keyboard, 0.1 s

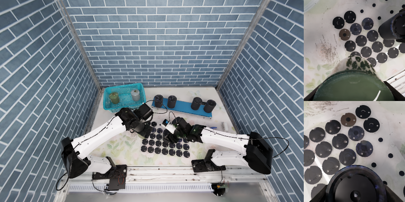R 108 791 352, -48 81 33, 57 0 82, 69. L -59 682 333, 16 95 27, 85 1 -53, 78. Camera 883, -1 78 63, 100 1 0

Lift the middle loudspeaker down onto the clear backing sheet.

R> a1 z17 L> x11
